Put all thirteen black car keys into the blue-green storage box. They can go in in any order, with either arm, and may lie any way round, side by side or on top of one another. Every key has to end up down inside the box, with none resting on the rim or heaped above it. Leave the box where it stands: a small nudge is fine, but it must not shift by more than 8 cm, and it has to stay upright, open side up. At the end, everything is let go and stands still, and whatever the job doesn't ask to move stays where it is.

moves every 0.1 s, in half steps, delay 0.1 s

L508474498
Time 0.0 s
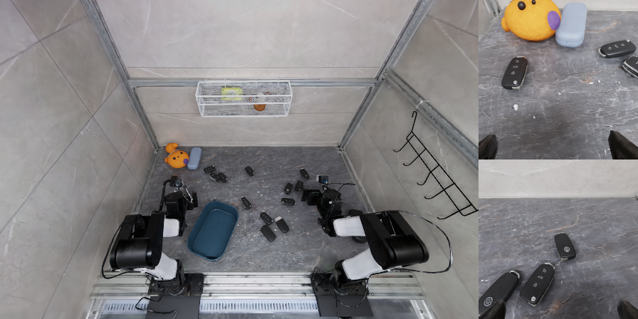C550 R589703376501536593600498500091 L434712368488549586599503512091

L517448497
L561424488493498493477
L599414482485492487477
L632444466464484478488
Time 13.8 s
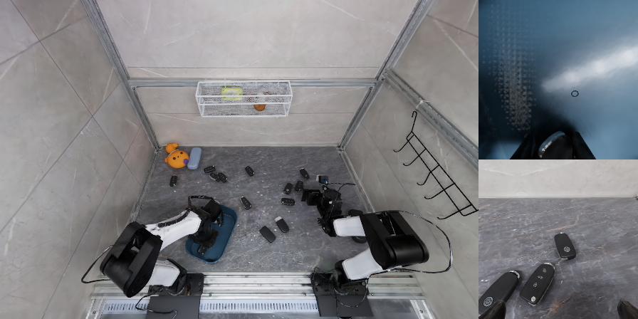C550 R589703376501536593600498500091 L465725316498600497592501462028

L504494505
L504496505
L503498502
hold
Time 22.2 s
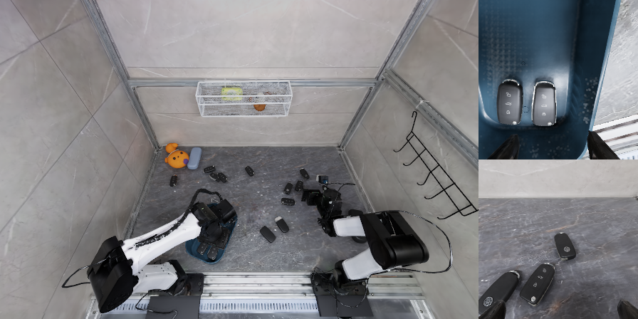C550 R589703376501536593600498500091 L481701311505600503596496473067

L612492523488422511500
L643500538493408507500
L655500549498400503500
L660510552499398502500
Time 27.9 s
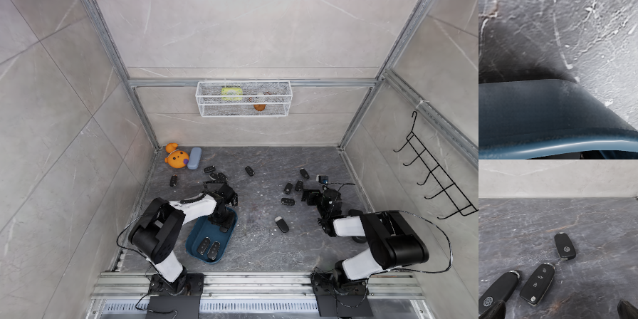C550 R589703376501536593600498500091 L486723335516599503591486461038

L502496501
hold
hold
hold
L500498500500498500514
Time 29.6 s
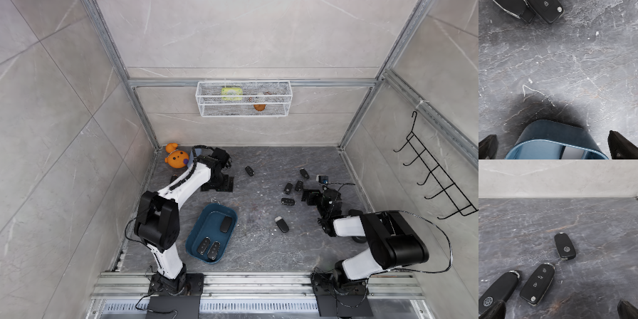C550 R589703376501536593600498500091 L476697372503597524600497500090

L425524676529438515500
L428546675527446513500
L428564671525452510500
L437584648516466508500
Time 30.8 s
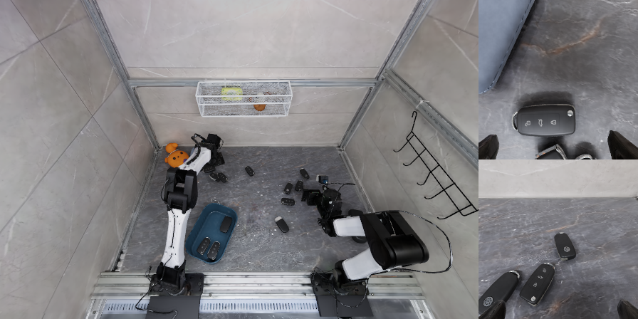C550 R589703376501536593600498500091 L462714416488591540594498535090

L487536501496498507500
L487534498496498507500
L488522499497498505500
L493508500
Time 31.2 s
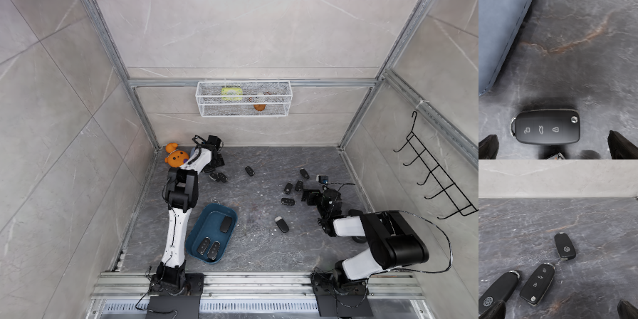C550 R589703376501536593600498500091 L460719416485591538594500535090

hold
hold
hold
hold
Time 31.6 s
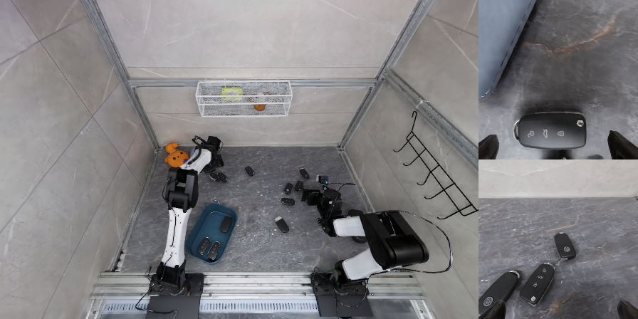C550 R589703376501536593600498500091 L460719416484591538593501536090

L501516498
L501534496
L500544493500498500500
L500544493
L500526500
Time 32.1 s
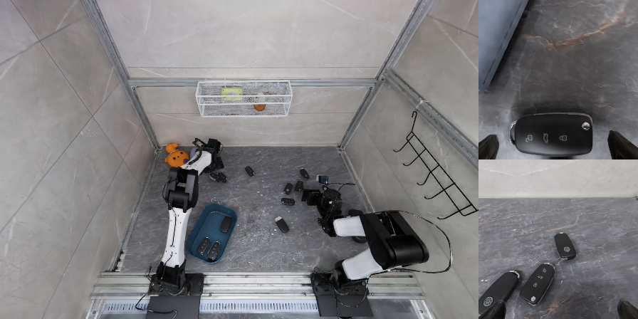C550 R589703376501536593600498500091 L459724414484591537593502536090

L501512503
L502504501
L501506498
L501506496
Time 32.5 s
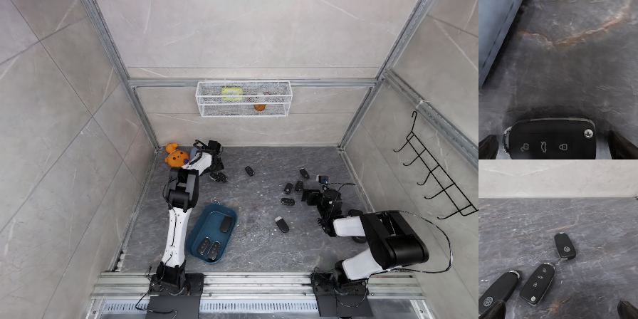C550 R589703376501536593600498500091 L460725415484591539593501536090

L501506496
L501504496
L501504496
L501504496
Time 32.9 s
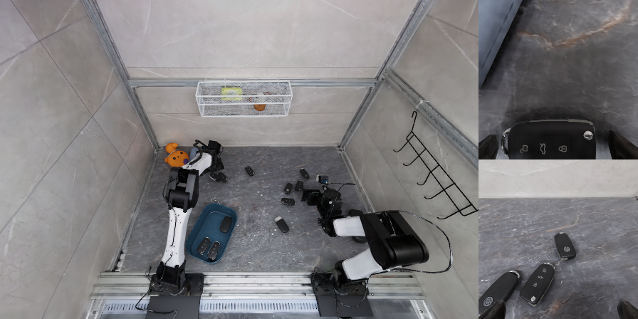C550 R589703376501536593600498500091 L460725415484591539593501536090

L501504496
L501504496
L501504496
L501504496
L501504496
L501504496
L501504496
L501504496
L501502496
L501502496
L501502496
L501502496
L499502497
L498502496
L499502497
L501502496
L501502496498500499460
L499502497498500499460
L499502497497500501471
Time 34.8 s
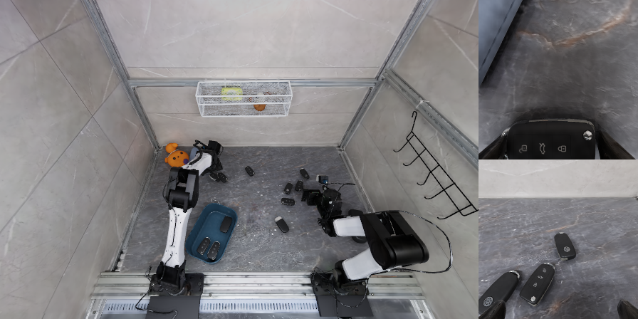C550 R589703376501536593600498500091 L460725415484591539593500537065

L499502497497500501478
L498500499500500500478
L498500499500500500478
L501470496
L500438493
L507392461497508501490
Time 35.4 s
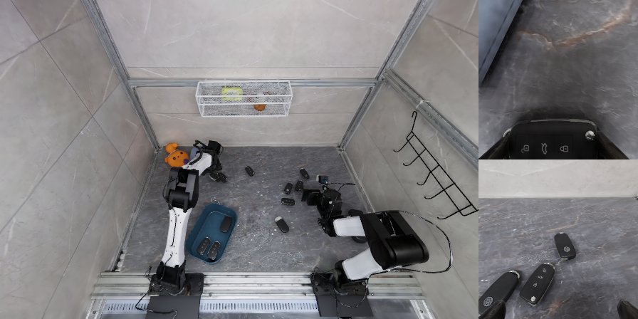C550 R589703376501536593600498500091 L460725415484591538593501537065

L511348433498516499490
L520330398504528498490
L533326383513538495490
L546362364516548491490
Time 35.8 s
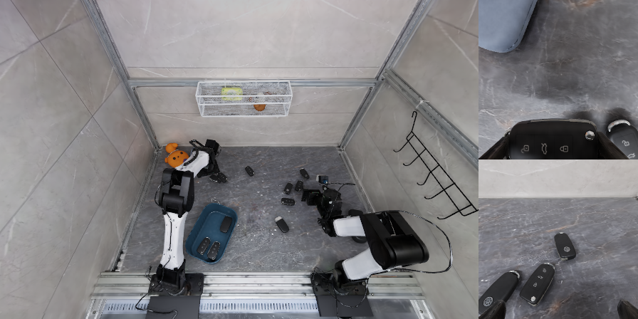C550 R589703376501536593600498500091 L459711396485594530596506529065

L551402360514554490490
L551436360515558488490
L553446367521560487490
L557448372524560485490
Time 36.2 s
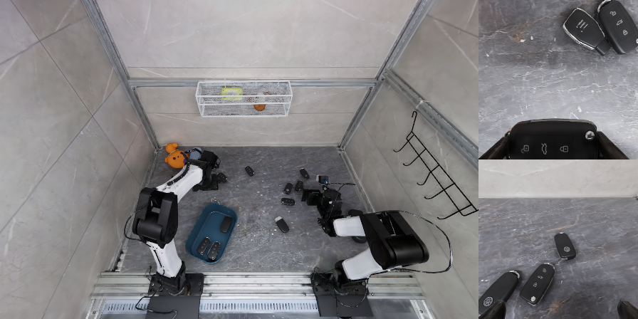C550 R589703376501536593600498500091 L463705365494596527600505503065

L559444376527558485490
L559456376530554484490
L557470372527550485490
L552510380524540485490
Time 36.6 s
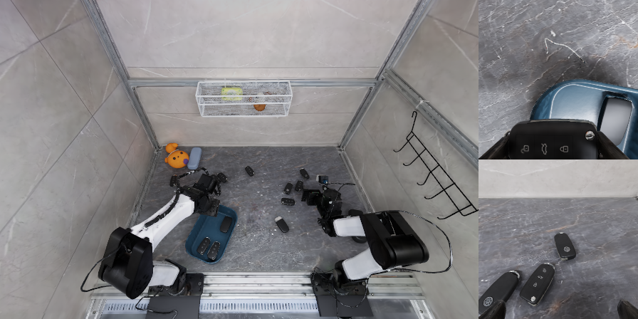C550 R589703376501536593600498500091 L468704338505595532597504475065

L548540393522530486490
L538568436517514485490
L531572482518502483490
L533550527522494481490
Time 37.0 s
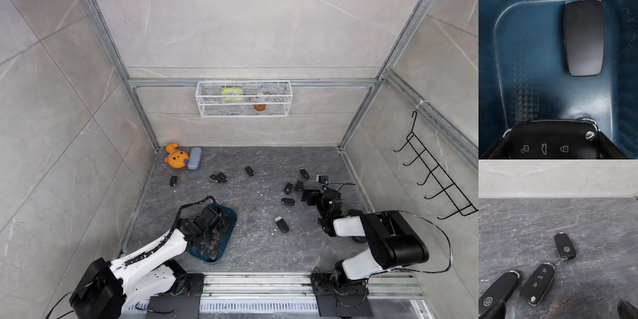C550 R589703376501536593600498500091 L469719316508596528591504459065

L539528546526494479490
L500500500500500500490
L500500500
L491496484492502504490
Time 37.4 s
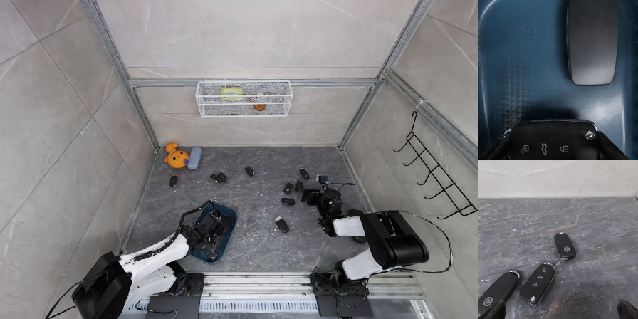C550 R589703376501536593600498500091 L470722319510594533592504461065

L496498488493502503490
L498498489
L498498489
L497498491
L497498491
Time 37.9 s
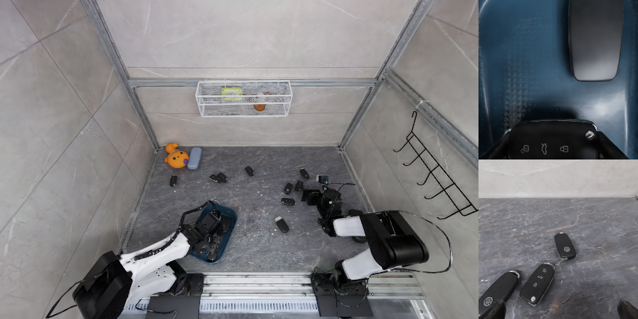C550 R589703376501536593600498500091 L470722318509594532592504461065

L497498491
L500498493
L502498494
L502498494
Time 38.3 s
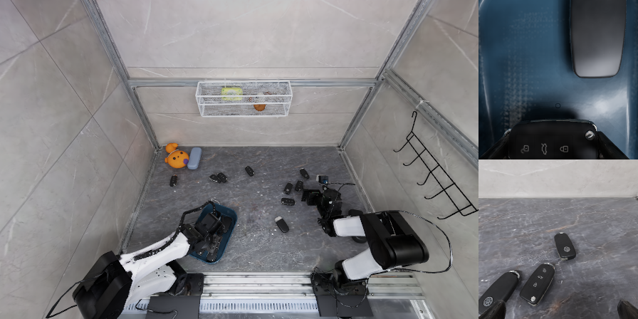C550 R589703376501536593600498500091 L470722318508595530592505461065

L502498497
hold
hold
hold
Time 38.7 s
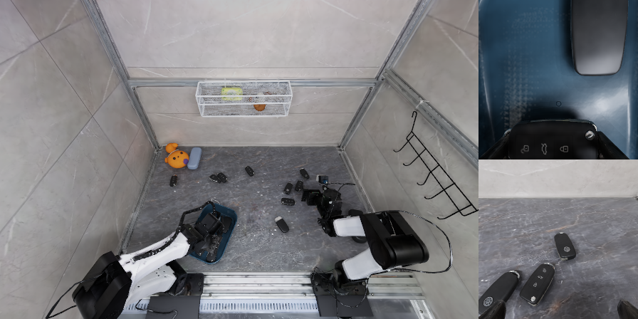C550 R589703376501536593600498500091 L469722317507595530592505461065

L503498502
L503498502
L503498502
L508480510507500493490
L512464518512498489490
L520474531520498482490
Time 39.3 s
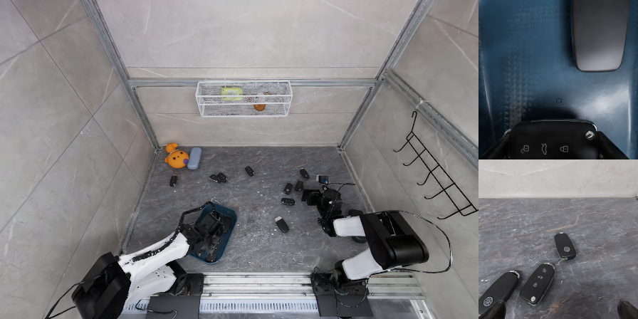C550 R589703376501536593600498500091 L468722316507596528592505461065

L531486550527498477490
L533502551526498479490
L531508550525498481490
L527502542520498485490
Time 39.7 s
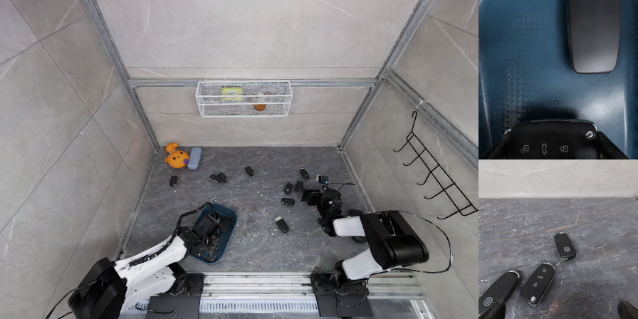C550 R589703376501536593600498500091 L470724317512594533592502461065

L522492539519498486490
L522484539518498488490
L519482537518498488490
L518482534517498490490
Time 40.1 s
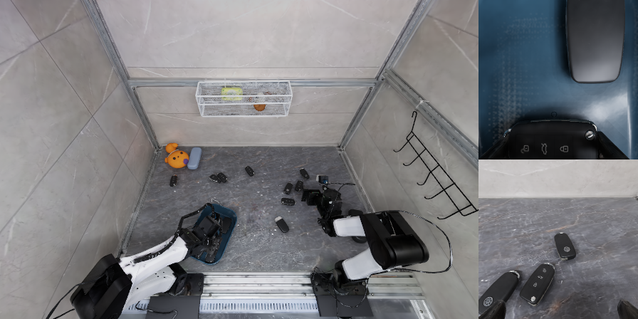C550 R589703376501536593600498500091 L470725318513593534592501460065

L518482534517496490490
L518482531514498490490
L515484527513498492490
L513488521510498492490
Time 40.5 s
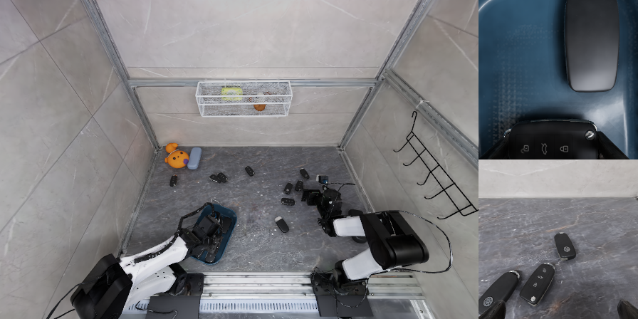C550 R589703376501536593600498500091 L471724320516592537592500461065

L510490514506500494490
L506494509
L502498504
hold
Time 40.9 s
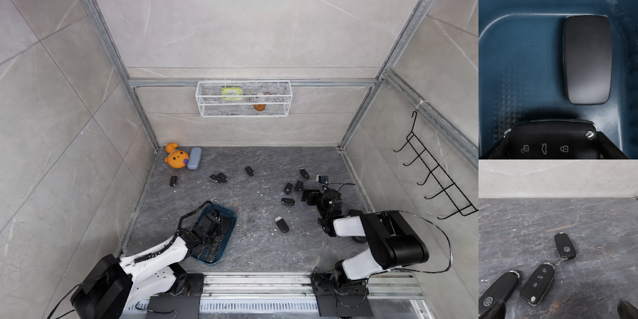C550 R589703376501536593600498500091 L473723322518590540592499462065

hold
hold
hold
L498498499500500500514
L498496499500500500510
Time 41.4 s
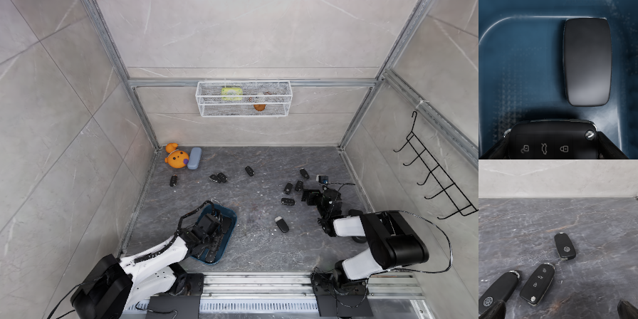C550 R589703376501536593600498500091 L473723322518590540592499461066

L498468499499500502508
L498440499
L502396518499506502500
L499374533498512503500
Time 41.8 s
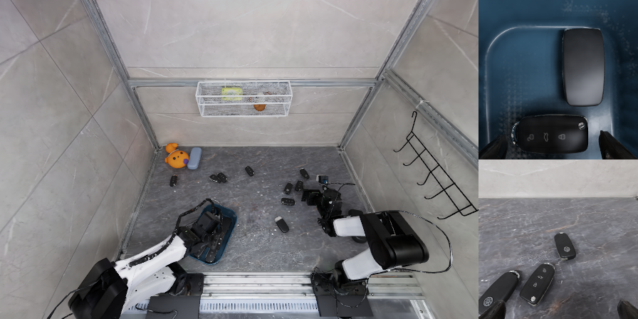C550 R589703376501536593600498500091 L474714324519589542592498461075

L495392569493520507516
L495420593488530511516
L501466616485540512508
L513494627487548508500
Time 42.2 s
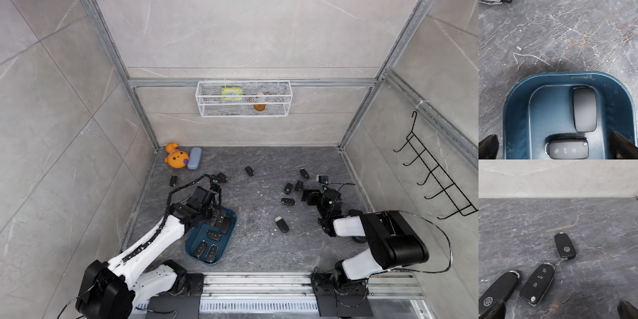C550 R589703376501536593600498500091 L473698343519589540590500457090

L519500636493552503500
L525494645498554499500
L528500652499552497500
L528512649499550497500
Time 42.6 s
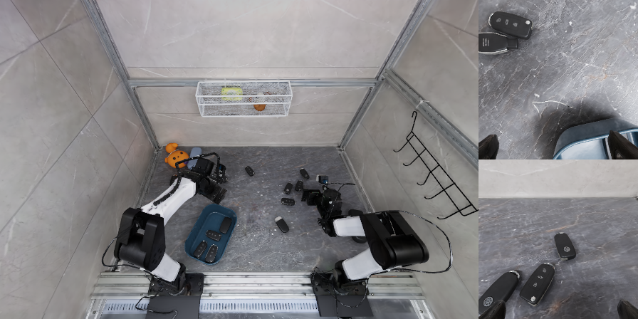C550 R589703376501536593600498500091 L474698370525591533579501439090

L525538638498544496500
L523558627495538497500
L519578597495526497500
L517586574494518498500
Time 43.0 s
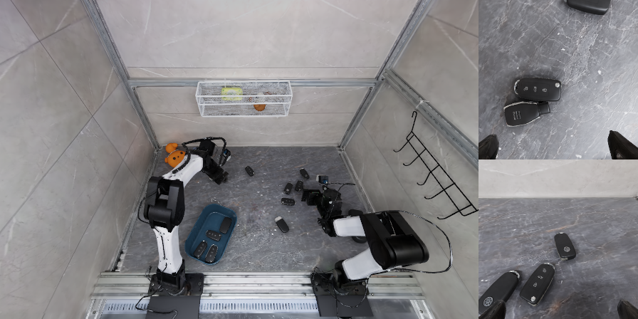C550 R589703376501536593600498500091 L476706395530591530568502427090

L516580537493512496500
L517566526498508496500
L513538513499504494500
L510516509502504494500
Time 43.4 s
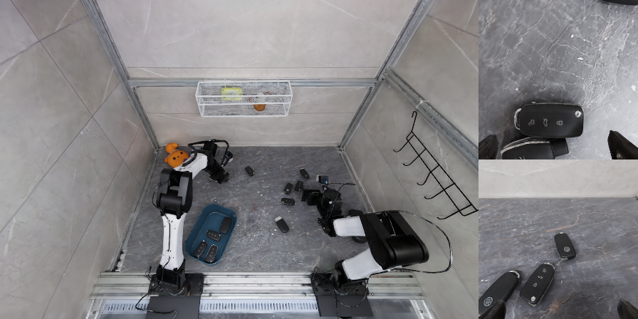C550 R589703376501536593600498500091 L477718400530592526565500424090

L511508502
L510506499
L509508497
L508508496
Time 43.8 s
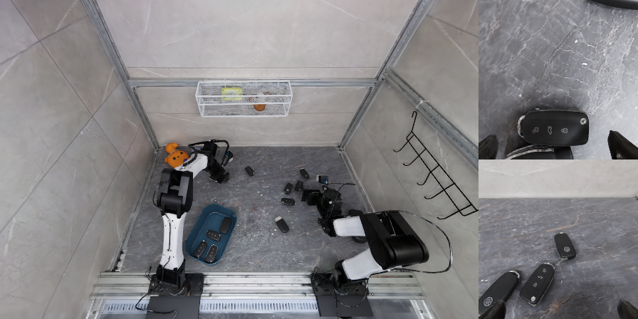C550 R589703376501536593600498500091 L477718401531591528565501424090

L506510494
L505508496
L502506497
hold
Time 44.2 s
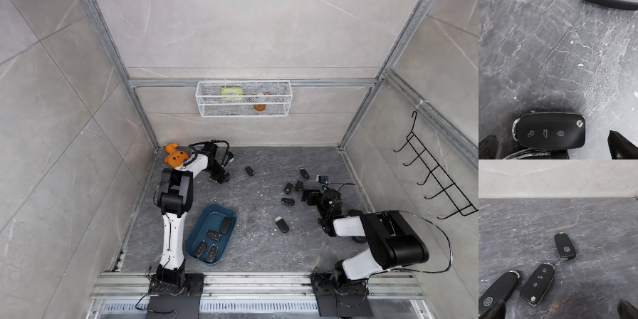C550 R589703376501536593600498500091 L478719401533591526564499423090

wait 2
L497516501
L494532501
L492540502
L491544499499498502500
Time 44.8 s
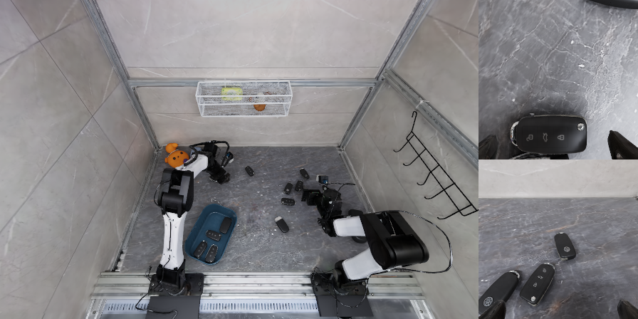C550 R589703376501536593600498500091 L478722401533591526564499423090

L494532498
L498516499
L497508501
L498506499
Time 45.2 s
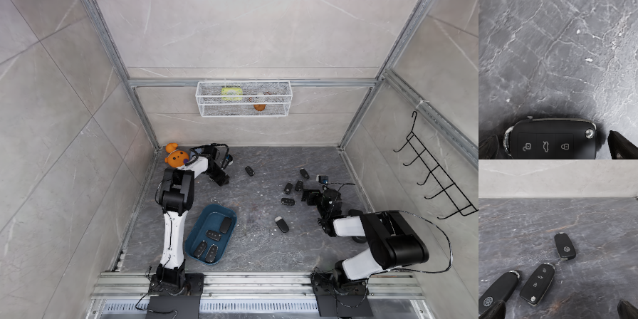C550 R589703376501536593600498500091 L477725401533591526564498423090

L498506496
L498506496
L498506496
hold
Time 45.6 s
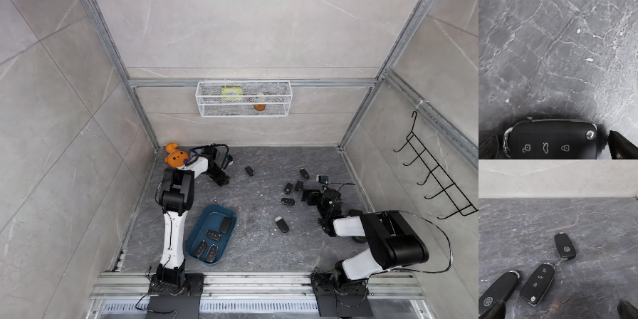C550 R589703376501536593600498500091 L477725401533591526564498423090

hold
hold
hold
hold
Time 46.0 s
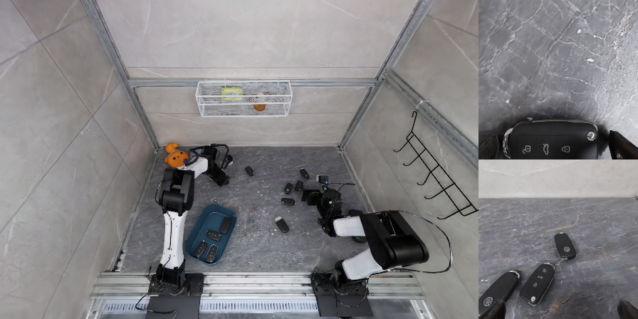C550 R589703376501536593600498500091 L477725401533591526564499423090

L498500496499500502460
L498500496499500502460
L499500497499500502471
L498500496499500502478
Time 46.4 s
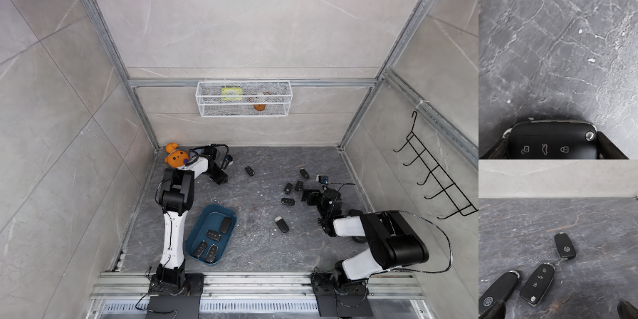C550 R589703376501536593600498500091 L477725401533591527564499424065

L498500496499500502478
L499500497499500502478
L500472493
L499442487
L499396463498516506490
L501352445503530509490
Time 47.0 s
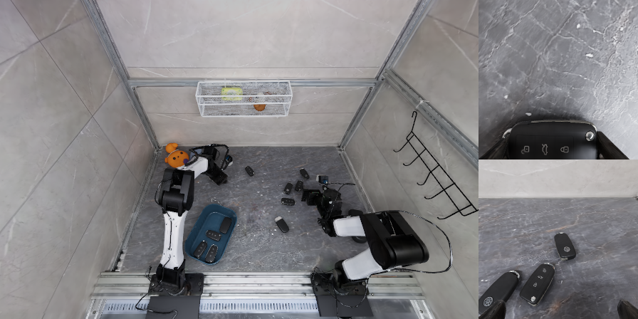C550 R589703376501536593600498500091 L476725398531593522564497423065

L504326418511554512490
L506322398517570514490
L510362364516586516490
L510412335509594518490
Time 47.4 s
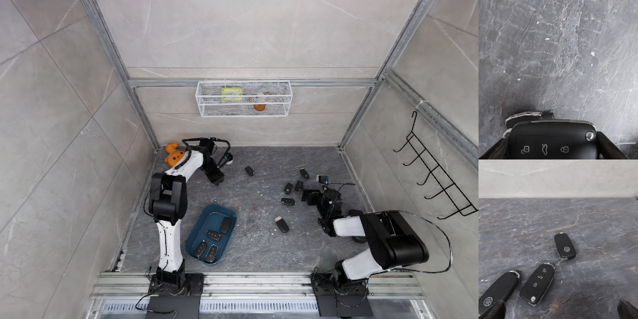C550 R589703376501536593600498500091 L475700385530593520541506409065

L505460320503598517490
L504480326505598513490
L504496344509590508490
L507506360511580502490
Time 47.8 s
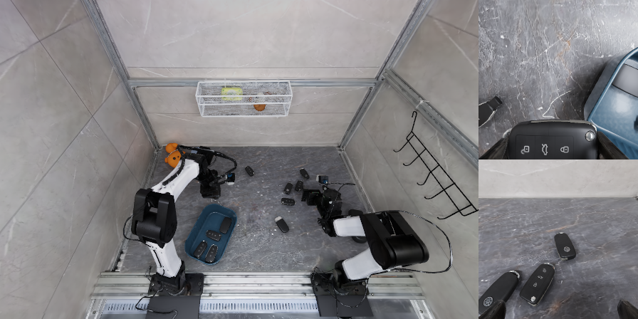C550 R589703376501536593600498500091 L474699356527596504496505400065

L510524389512566501490
L510540410511554498490
L512550443513536495490
L512552467514522493490
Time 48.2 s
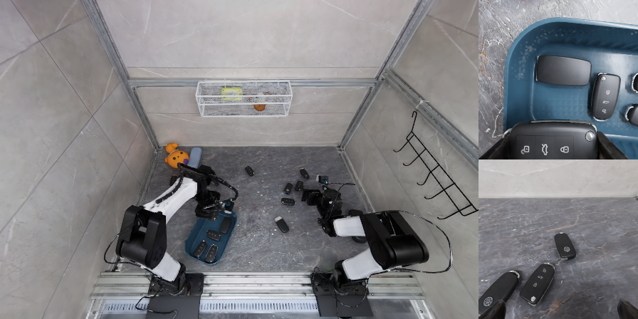C550 R589703376501536593600498500091 L473707337525597494469502405065

L516546494516512491490
L518540510516508491490
L519528522516506491490
L519526522513504492490
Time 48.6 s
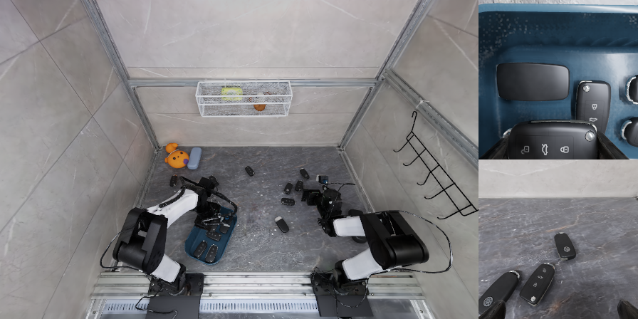C550 R589703376501536593600498500091 L472716333525597496465505406065

L518514520510504492490
L514506514507504493490
L515496513506504494490
L515494510504504493490
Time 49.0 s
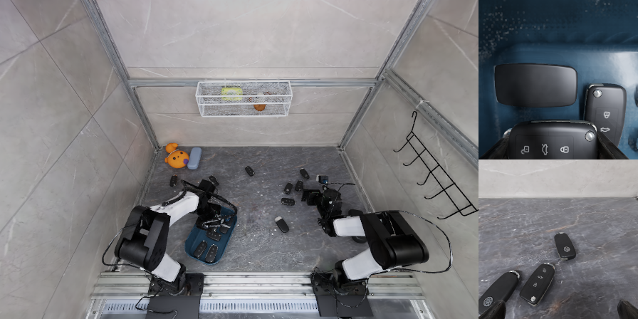C550 R589703376501536593600498500091 L473719335526597498465508407065

L513494506503504495490
L511494505503504495490
L512494503
L511494502
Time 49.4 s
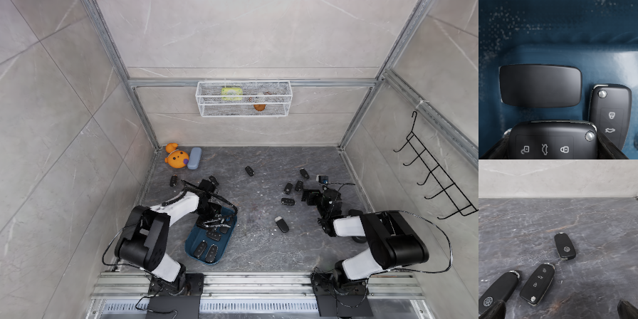C550 R589703376501536593600498500091 L473719335526596499464509407065

L508496503
L506496502
L503496502
L503496502
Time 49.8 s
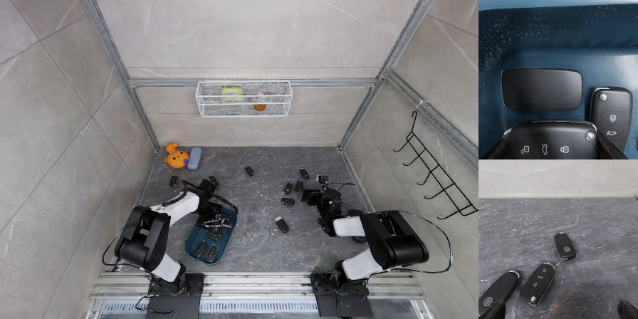C550 R589703376501536593600498500091 L474719335528596499463510408065

L501496503
L501498503
hold
L501498503
hold
L501498503
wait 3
L499496502500498500514
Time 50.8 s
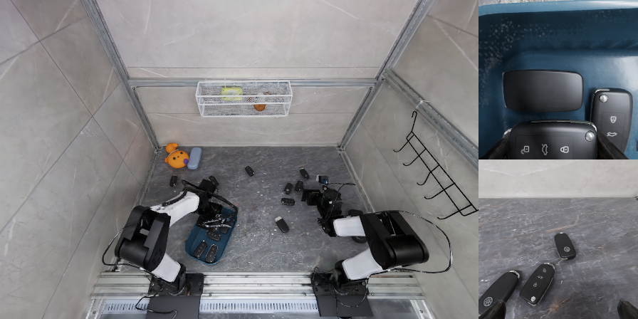C550 R589703376501536593600498500091 L474719335528596499463510408065

L499496502500498500510
L499466502499498502508
L498438499
L495404504491464506500
